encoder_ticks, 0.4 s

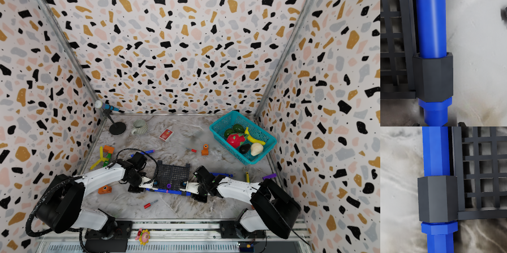R joints 45 81 30 -16 -15 -33, 159 -84 14, 8 45 -89, 99 -16 1, 30. L joints -26 84 40 -43 10 72, 188 180 23, -3 -19 -98, -99 14 0, 30. Camera -114 -55 889, 64 -1 -76, 0 -100 1
2558,2972,2385,1866,1876,1675,30,1753,3008,2504,1560,2164,2863,30

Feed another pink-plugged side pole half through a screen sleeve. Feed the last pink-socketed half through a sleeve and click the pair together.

2522,2871,2423,1725,1850,1621,32,1783,2957,2588,1432,2166,2886,31
